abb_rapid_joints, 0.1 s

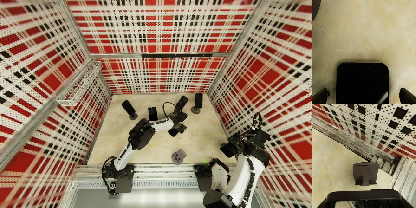R joints -45 38 44 -57 8 11, 126 -464 188, 33 -54 -78, -86 -51 -2, 71. L joints -55 132 100 -28 -4 -7, 328 -147 30, 32 -38 -87, -74 -68 2, 93. Camera -53 54 799, 63 0 -77, 0 -100 0
T_ROB_R: MoveAbsJ [-45.3,38.4,44.1,-57.4,8.3,11.5], vmax, fine, tool0;
T_ROB_R: g_MoveTo 71.4;
T_ROB_L: MoveAbsJ [-55.2,132.1,99.7,-27.5,-3.6,-7.1], vmax, fine, tool0;
T_ROB_L: g_MoveTo 92.6;

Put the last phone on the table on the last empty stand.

T_ROB_R: g_MoveTo 30.7;
T_ROB_L: MoveAbsJ [-55.3,132.5,99.6,-26.1,-4.4,-6.4], vmax, fine, tool0;
T_ROB_L: g_MoveTo 93.8;
